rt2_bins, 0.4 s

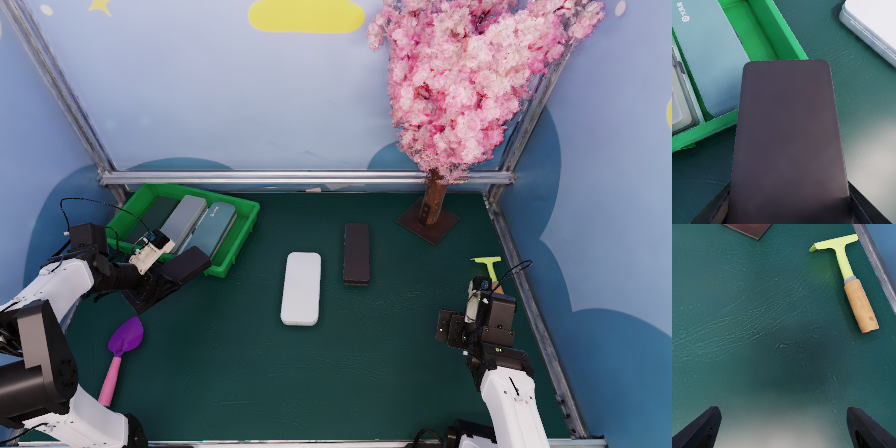R 253 -357 101, 65 -14 -75, -20 -98 0, 92. L 363 316 112, 46 -47 -75, -67 -74 5, 68. Camera -132 -54 891, 65 -2 -76, -1 -100 2

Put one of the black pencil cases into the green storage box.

0 128 128 128 128 128 128 0 158 149 128 127 128 146 98
